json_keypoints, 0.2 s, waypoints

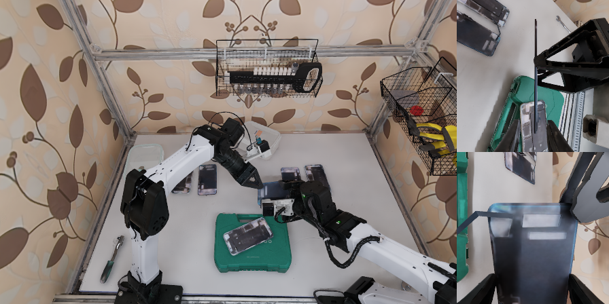R 285 -96 166, 72 47 -51, 56 3 82, 76. L 297 -15 203, -18 -69 -70, -79 -33 52, 26. Camera -176 18 893, 66 7 -75, 7 -100 -4
{"right": {"points": [198.7, -151.8, 227.5, 258.1, -97.1, 126.5, 312.7, -94.5, 206.1]}, "left": {"points": [317.9, 67.9, 287.1, 278.7, -22.8, 215.3, 314.9, -7.6, 191.1]}}

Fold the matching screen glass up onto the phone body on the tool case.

{"right": {"points": [198.8, -151.8, 227.6, 264.3, -96.7, 135.5, 306.7, -94.7, 197.4]}, "left": {"points": [323.5, 63.2, 281.5, 276.7, -19.6, 204.8, 311.9, -4.1, 180.2]}}
